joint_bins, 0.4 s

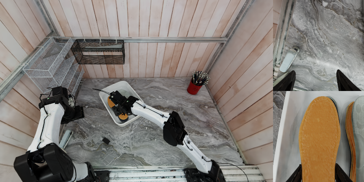R joints 54 147 136 -47 9 14, 390 176 71, 43 33 -84, 60 -80 -1, 57. L joints 19 83 73 -66 0 0, 281 404 159, 23 8 -97, 33 -94 0, 73. Camera -51 61 801, 63 -1 -77, -2 -100 0

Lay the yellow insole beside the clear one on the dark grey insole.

128 130 120 136 127 129 44 128 128 128 128 128 128 196
